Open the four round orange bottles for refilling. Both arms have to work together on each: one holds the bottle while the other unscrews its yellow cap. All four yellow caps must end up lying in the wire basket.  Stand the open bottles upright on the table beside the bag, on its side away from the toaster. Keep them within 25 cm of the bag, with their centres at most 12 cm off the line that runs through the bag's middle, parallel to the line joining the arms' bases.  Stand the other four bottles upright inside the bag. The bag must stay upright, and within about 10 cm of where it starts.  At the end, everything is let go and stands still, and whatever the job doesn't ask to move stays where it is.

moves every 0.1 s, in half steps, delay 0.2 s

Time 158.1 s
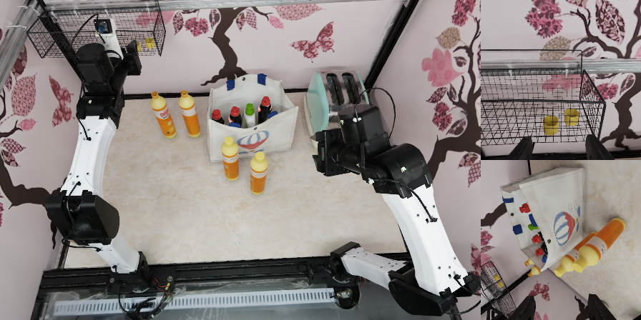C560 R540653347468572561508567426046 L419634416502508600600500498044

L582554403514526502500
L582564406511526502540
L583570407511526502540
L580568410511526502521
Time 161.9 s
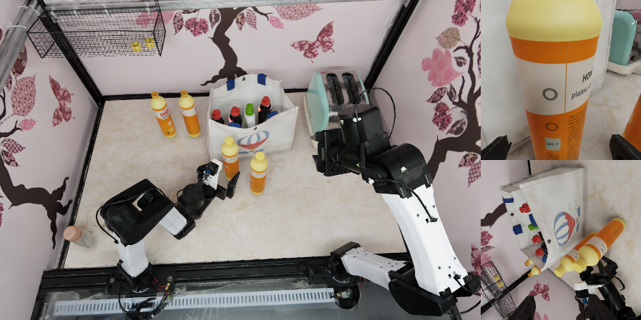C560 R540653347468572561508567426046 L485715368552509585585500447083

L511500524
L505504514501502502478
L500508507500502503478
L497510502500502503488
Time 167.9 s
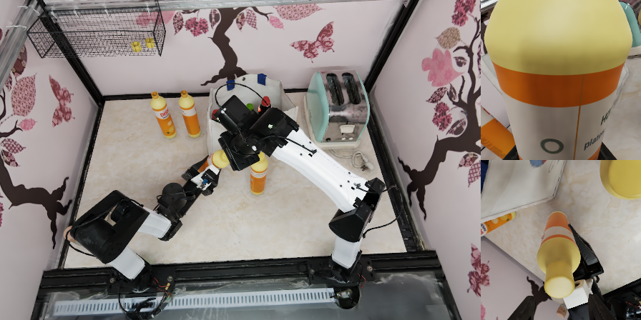C560 R485675353463588528545544422046 L474704365553502585573550453046

R490514507501500502494
R494510505
R497510502
R497510502
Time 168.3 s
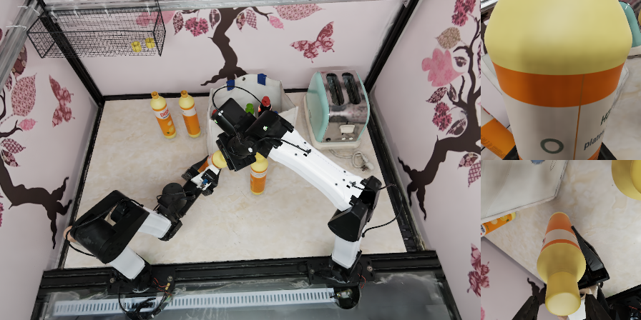C560 R484676354462588529545545423040 L474704365553502585573550453046

R497510502
R498510501500500500494
R500510500499500498494
R500504500
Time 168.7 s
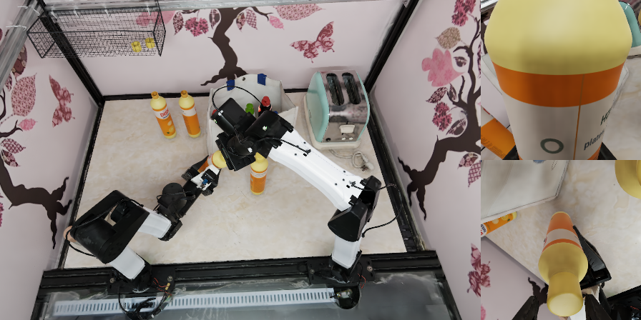C560 R483677354462588529545545423038 L474704365553502585573550453046

hold
hold
R500496500
R500496500501500502465
R500496500501500502465
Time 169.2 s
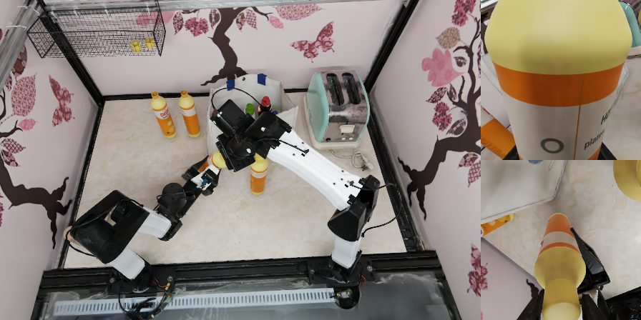C560 R483678354462588529545545423035 L474704365553502585573550453046

R500496500501500502473
R500496500501500502473
R500496500501500502473
R500496500520458487490
R500496500538416471490
R500496500554378459490
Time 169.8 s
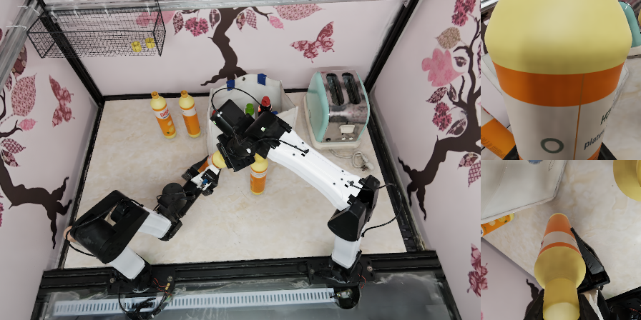C560 R483678354462588529547545424027 L474704365553502585573550453046

R500496500564358452490
R502496499569348448490
R502496499570344447490
R500494500572342446490
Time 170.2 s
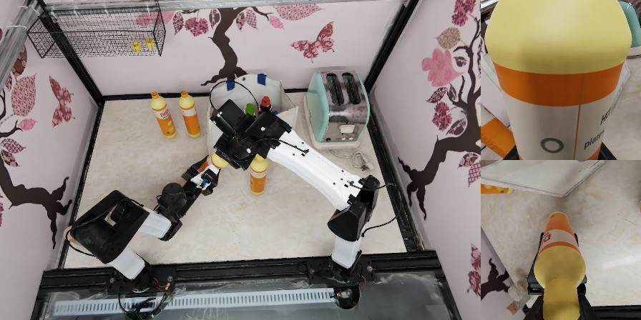C560 R483678354462588529587544477027 L473703365552502585573550454046

R500492500573342447490
R499490498571342449490
R500488497571342449490 L504498499
R500486497571340449490 L504494499
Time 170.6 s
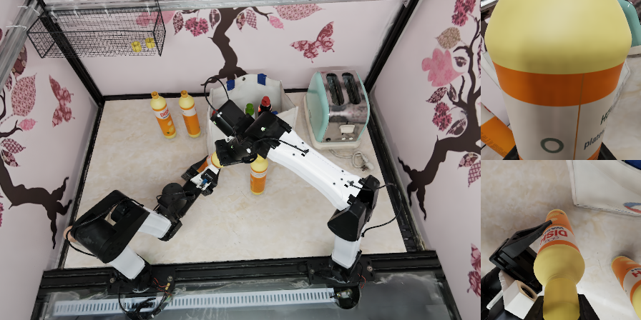C560 R484679355464588530583516554027 L473704365552503585573550454046

R499486496570340447490 L506492501
R498484494569340448490 L506492501
R500484493569340448490 L504492499
R497488492569340448490 L504492499
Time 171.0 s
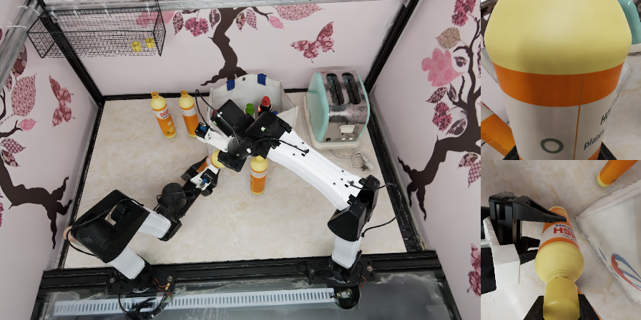C560 R485678355465588531522476594027 L473705365552503585573549453046

R496490491567338449490 L503492500
R496490491567340449490 L503492500
R496490491567338449490 L503492500
R497486490548382464490 L501492502
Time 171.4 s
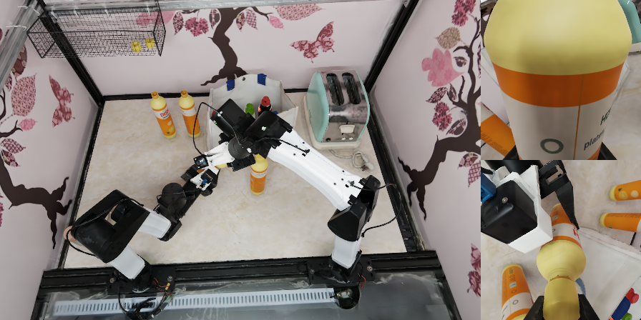C560 R485678356465588532446453570027 L473705365552504585573550453046

R499484488528424481490 L501490502
R505472484512458493490 L501490502
R510460480506476498490 L501490502
R516444475501486502490 L501492502
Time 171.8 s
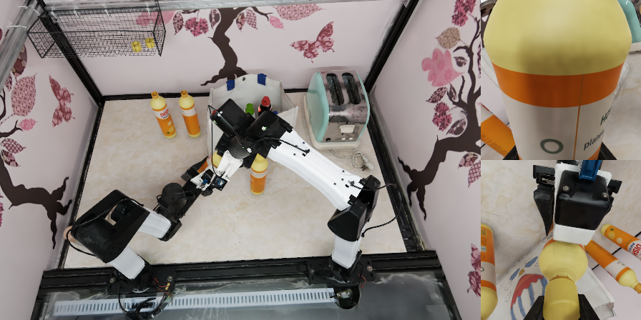C560 R485678356465588532415456529027 L473705365553504585572550453046

R520438473501490504490 L500494503
R515454476498492504490
R516482478494494499490 L495498504
R514494479495496496490 L495498504
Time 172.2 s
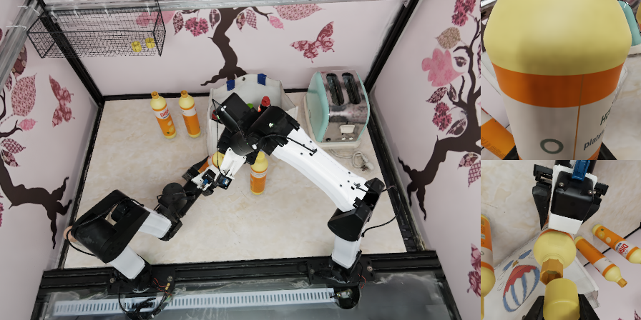C560 R486669354461586533415453524027 L474704365554503584572550453046

R511496484496496498490 L495498504
R509494486 L495498504
R508494487 L497498502
R507494490 L498500501
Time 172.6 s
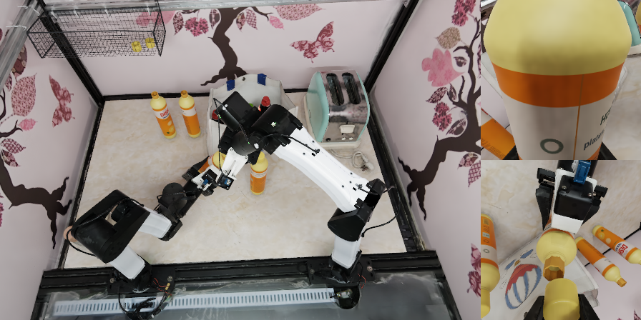C560 R487670353462587531414455524027 L474704365554502584572550453046

R506492491
R505492494
R502494496
hold
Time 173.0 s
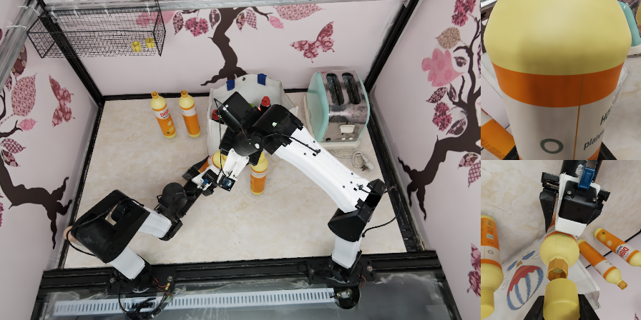C560 R488669352462588530414455523027 L474704365554502584572550453046

hold
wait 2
R490476503500512523490 L492508503495498494490
R480450503502526546490 L486518508492498489490
R471440502494540572490 L480520513481496474490
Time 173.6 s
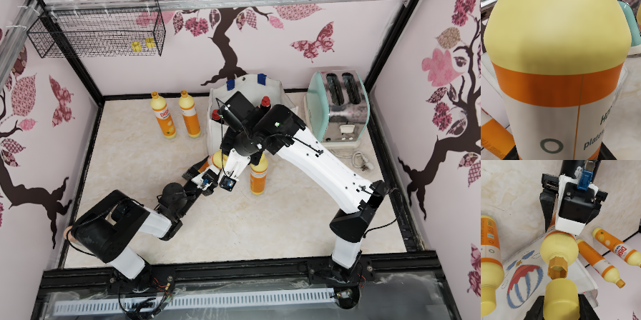C560 R488668352461587530415454523027 L474704365553502584572550453046

R464436505486548588490 L475524516471496462490
R452446509472550599490 L472522516463494451490
R443454518460548603490 L473520518458494444490
R440460520448542604490 L462520529461490449490
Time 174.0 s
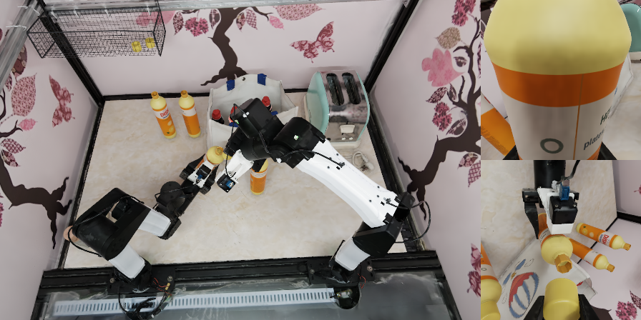C560 R487662348441573535439431540027 L470704368550502587581534453046

R441458522443538603490 L449520539465488457490
R444452519436530604490 L428520567475482474490
R449448516433522603490 L416522588483478488490
R454450515426514598490 L428526604488478494490
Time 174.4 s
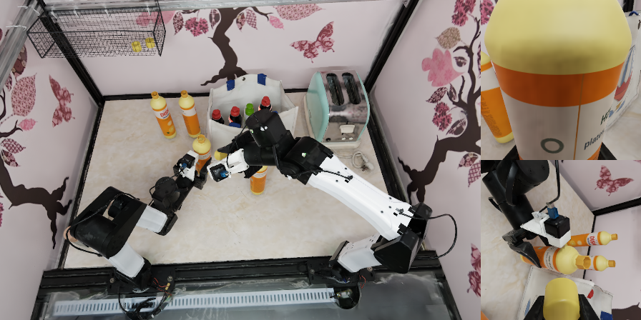C560 R481664348421553532481430568027 L461704375542503591590508458046

R457454513424508595490 L446538608488480497490
R461454512425502587490 L474548595485486496490
R468460511427498580490 L485550584484486495490
R477462512440496563490 L491556562485488494490
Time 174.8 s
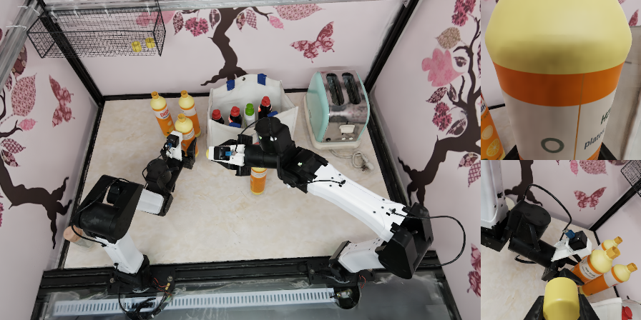C560 R475664349407529524511459591027 L451703393530500596595505470046

R482474513450496550490 L489564546486490495490
R488476511460496540490 L489572526486492498490
R491480512467496535490 L490568510489494498490
R495486514478498524490 L488582497481496502490
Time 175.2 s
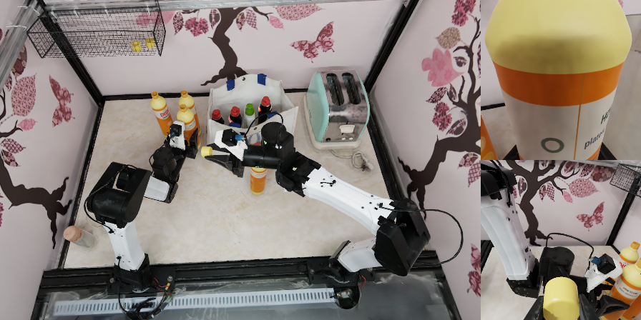C560 R472661348402510517516489598027 L451709401526504597597502474046

R496492515486500515490 L489594488475498504490
R499496516493502510490 L490578487478498504490
R500502517495504506490 L490572487480498503490
R500506517496504505490 L490572487478498504490
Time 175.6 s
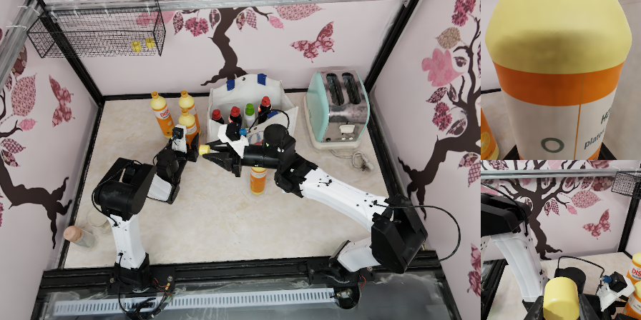C560 R471659348401503514514499599027 L450714401525508597597501475046

R500510517495504504490 L490572487478498504490
R501510514 L490572487478500504490
R500506510 L490572487478500504490
R501500504 L494536495490500503531
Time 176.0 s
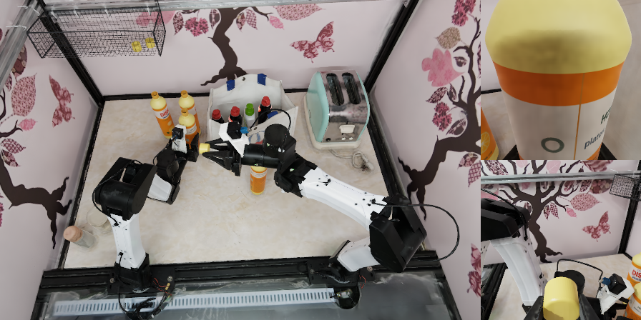C560 R471660350401502515515501599027 L450714402524507597597500476046

L497502502500500500531
L498502501498500501526
L500510500
L498518487488500504500
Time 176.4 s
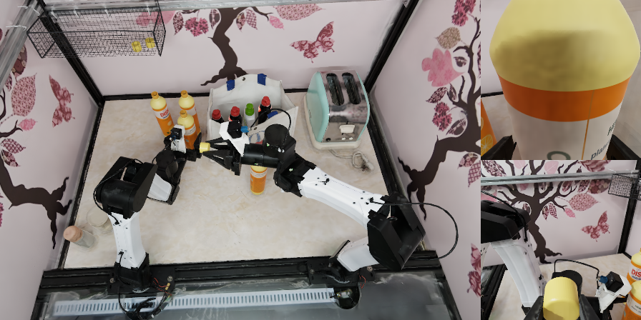C560 R471659350401501515515501599027 L449712402524502597597500476075

L496522475484502505500
L490516450478502507500
L484512429473502508500
L483516420469500508500
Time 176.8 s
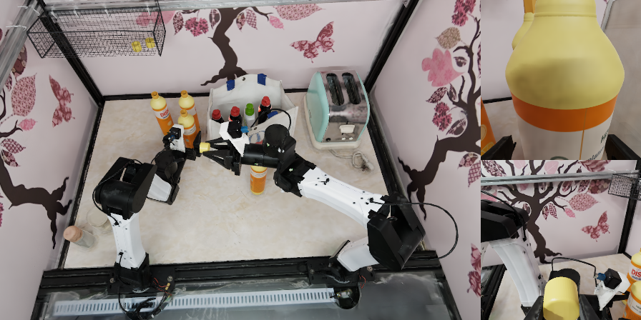C560 R471660350401501515515501599027 L449709400524501597597500476075

L482524423466500508500
L489548446464502509500
L495564466466502508500
L498576481467502510500
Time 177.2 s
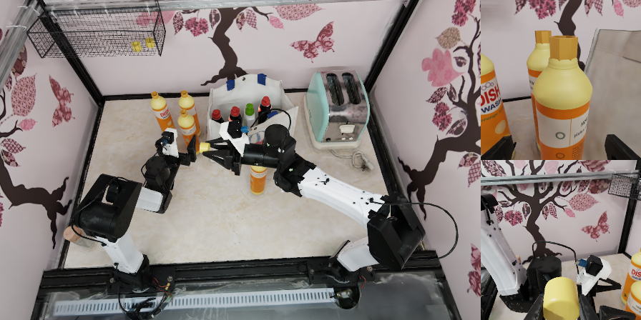C560 R471660350401501515515501599027 L446701390523502597597500477075

L498576484469502508500
L498570484470502507500
L498566484473502508500
L499558486476500505500
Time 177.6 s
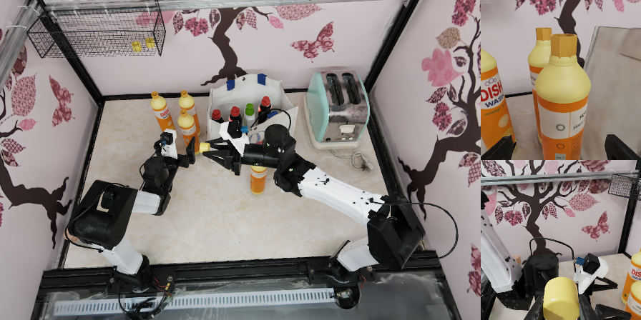C560 R471660350401501515515501599027 L446703389523506597597500477075

L500542490482500506500
L501526494488500504500
L500516497492500503500
L502506499
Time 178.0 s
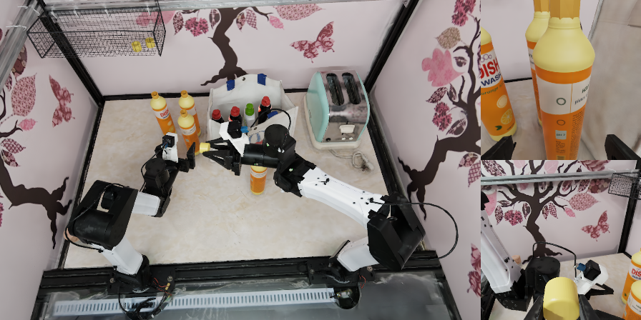C560 R471660350401502515515501599027 L445709388523515596597500477075

hold
L503494500
L501492502
L501492502
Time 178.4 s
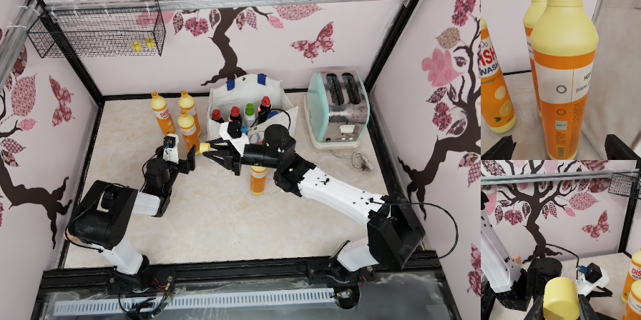C560 R471660350401502515515501599027 L445711387523518596597500477075

L500494500
L501496502
L500496500
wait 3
L502468483502504489500
L505440464501508482500
L515416436492520453500
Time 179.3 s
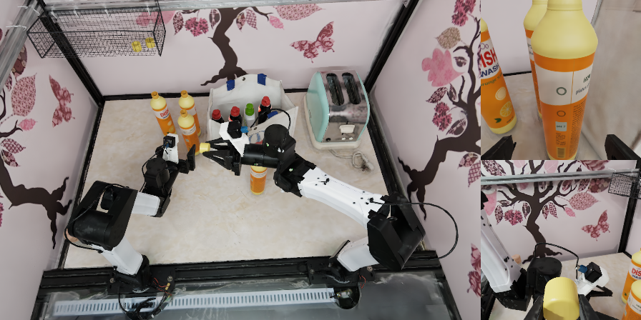C560 R471660350401502515515501599027 L445710387523517596597500477075

L529418418481530432500
L535440411462540416500
L539460408447546410500
L541472409433550408474
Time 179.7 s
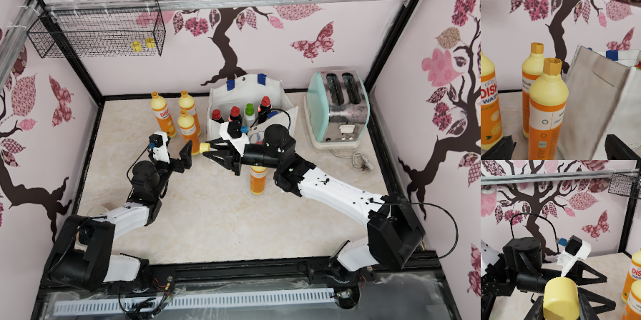C560 R471660350401502515515501599027 L447688376536503593591476465075

L544474409426552408474
L544470412419552413487
L543456415418552414500
L540442420417552420500
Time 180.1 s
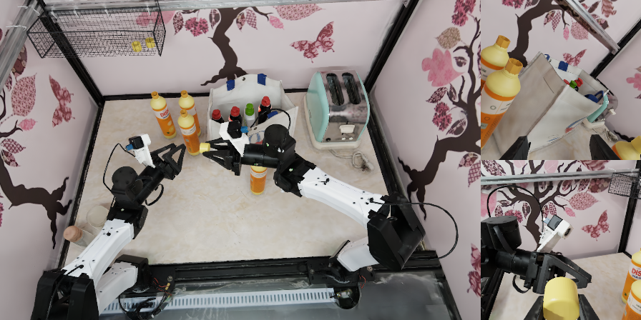C560 R471660350401502515515501599027 L452678362558502581561433458050

L538438421416550425500
L535446436423546438500
L530454447430540447500
L525464461443532461500
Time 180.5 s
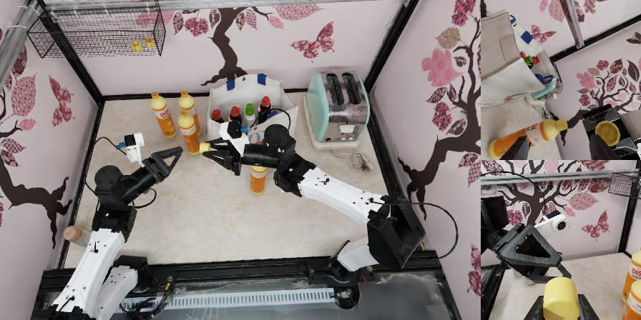C560 R471660350401502515515501599027 L456665350576500565523406474050

L523468470452526469500
L528474487465518477500
L534480499474514485500
L526490505480508490500
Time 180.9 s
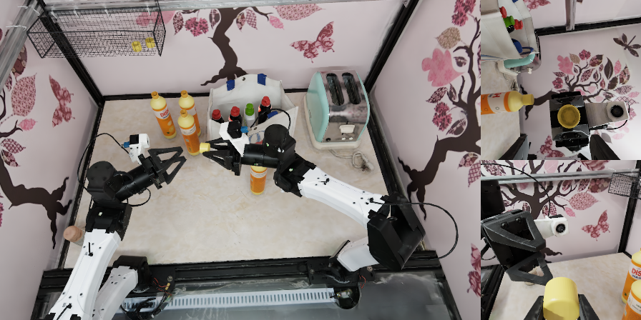C560 R471660350401502515515501599027 L459660346583500555505400493050

L513490508488504494500
L503494510492498496500
L500492507
L499492508
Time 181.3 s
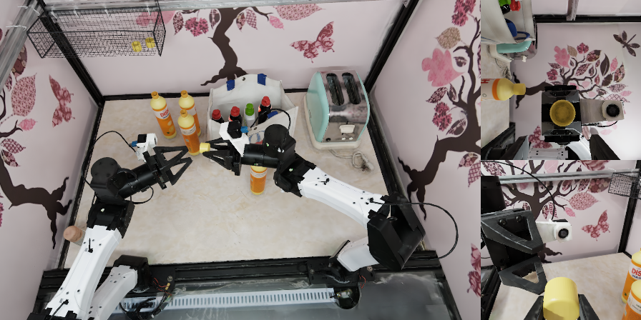C560 R471660350401502515515501599027 L463659345586501551501400499050

L500492507
L500492507
L501496504
hold
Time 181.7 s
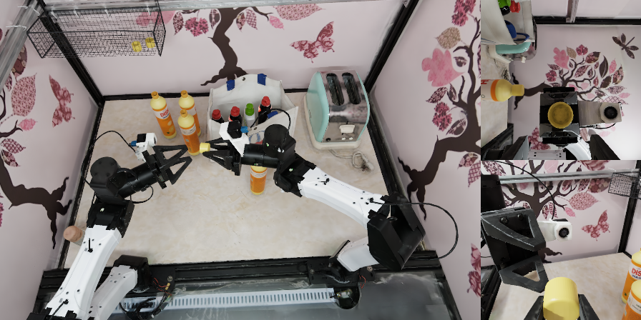C560 R471660350401502515515501599027 L463658346585500552500400500050

hold
hold
hold
hold
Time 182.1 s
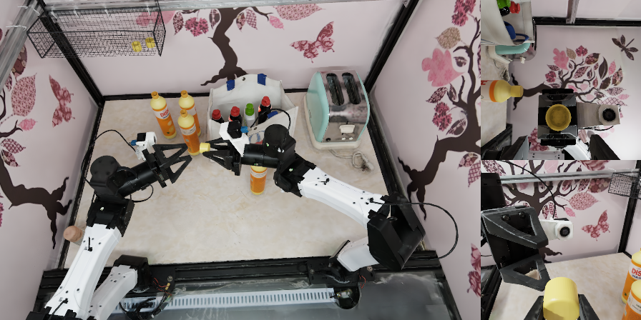C560 R471660350401502515515501599027 L463658346585501552500400501050

hold
L518502507
L536502511
L544502519
L539496525
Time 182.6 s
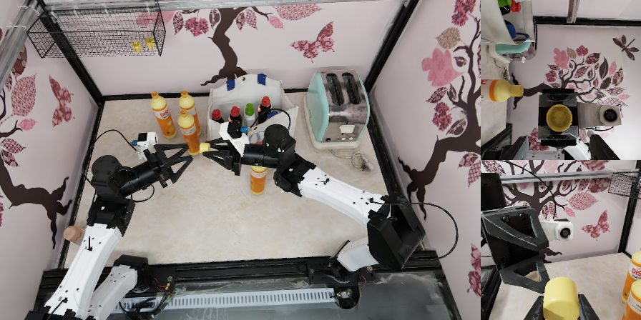C560 R471660350401502515515501599027 L466659346586502550500400503050

L526488528507494500500
L521484524509494498500
L510482517510494497492
L503484510510496497492
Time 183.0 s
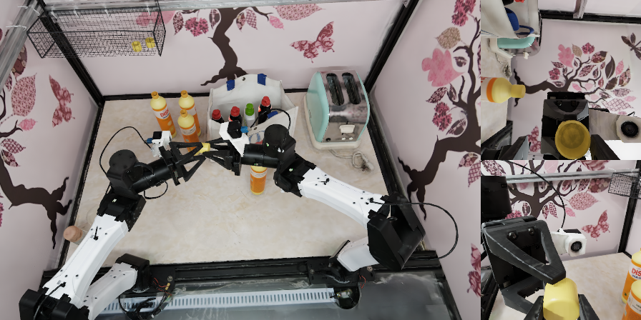C560 R471660350401502515515501599027 L472661349587504550501400506050

L498484507509496498495
L498488504509498498500
L500488503506498498500
L498490501506500498500
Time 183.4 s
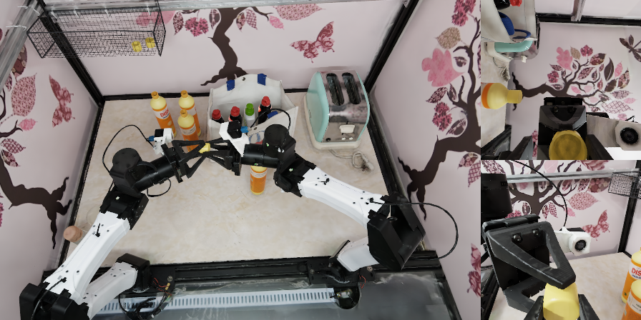C560 R471660350401502515515501599027 L473660350586503551501400504042

L498492501506500498492
L500494500504500499493
hold
hold
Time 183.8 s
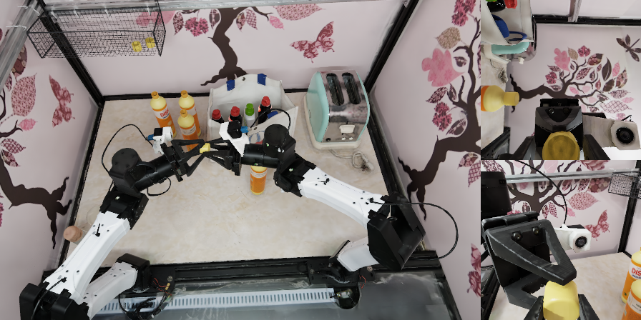C560 R471660350401502515515501599027 L473659351586501552500400501035

hold
hold
L500504500498500501464
L500504500498500501464
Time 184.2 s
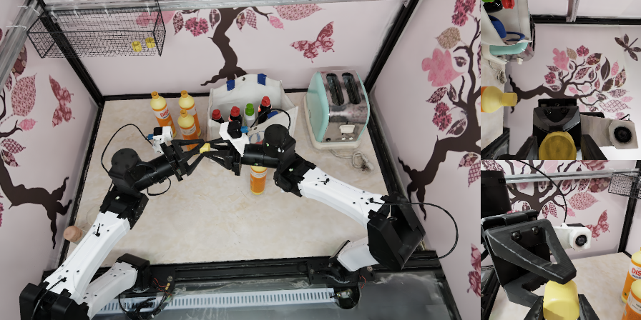C560 R471660350401502515515501599027 L473658351586500552500400501035

L500502500500500500473
L500502500500500500473
L500502500500500500473
R500500500500500500520
R500500500500500500520
R500500500500500500518
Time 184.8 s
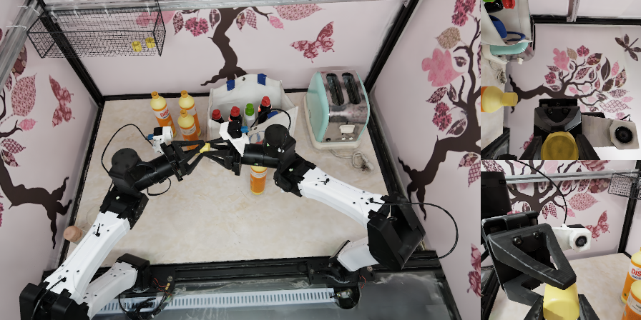C560 R471660350401501515515501599028 L473659351586501552500400501027

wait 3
R515494494 L487504502
R530488487 L474504505
R546490485494502499500 L454498515506494505490
R554488485489504498500 L440490523512492509490
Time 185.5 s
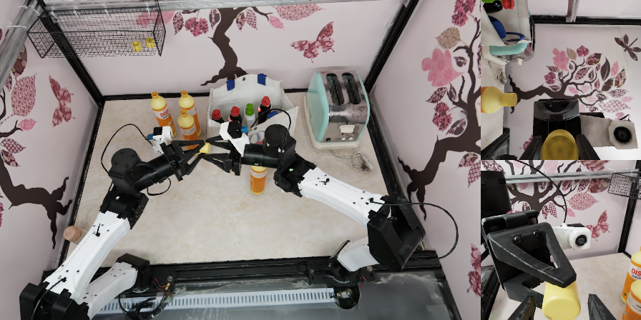C560 R473660350401502516516502599046 L471658351585500553500400501027

R563496487468514494500 L425472544528480524490
R571504491449522489500 L415452564541470534490
R576510498433532488500 L409434581552460549490
R576516508424538489500 L403434591556452558490
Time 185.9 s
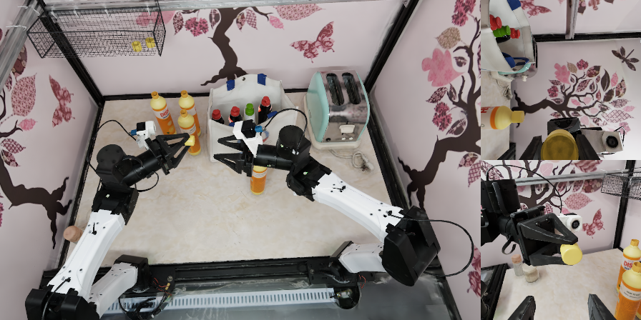C560 R482657348402504521521509597046 L459655359578500563508401491027

R581518511413548491500 L398440600552446566490
R586512511405556494500 L393444604549442571490
R592500506403564501500 L388444607543440577490
R597498502404568505500 L385444607539438581490
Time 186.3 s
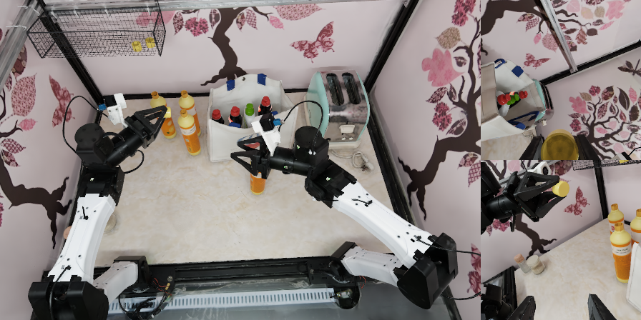C560 R494657348409520536541541581046 L444643375560498580539413469027

R598506504404572510500 L384442605531436584490
R600512502406576511500 L381444605525434586490
R598514501408578517500 L380446603516434588490
R600510497412580519500 L379450602509434588490
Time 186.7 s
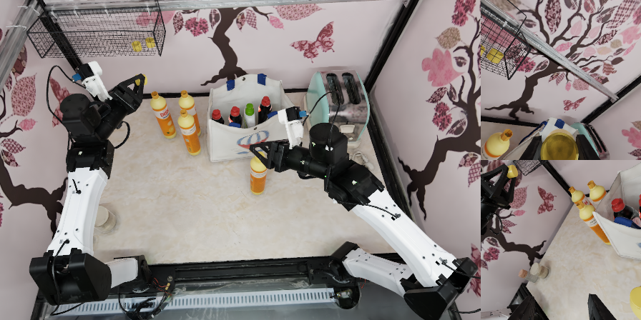C560 R508655348422535552559570540046 L428632392534498594577443471027

R599506495417584523500 L387460596503438583490
R600504492419586526500 L393468588495442576490
R595508493423588528500 L414482582490454560490
R594512495425588527500 L431490577488464547490
